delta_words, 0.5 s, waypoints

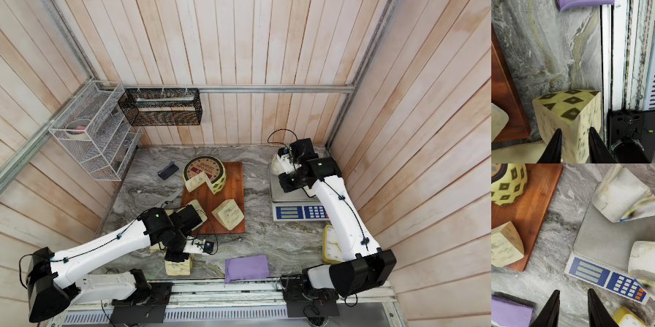R 151 633 425, -18 89 42, 92 1 38, 25. L -208 770 216, 11 99 -4, -9 -3 -99, 29. Camera 890, 0 77 63, 100 0 0

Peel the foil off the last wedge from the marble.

R down 1 near 1 tipaway 0 L left 31 away 10 tipaway 2 close 1
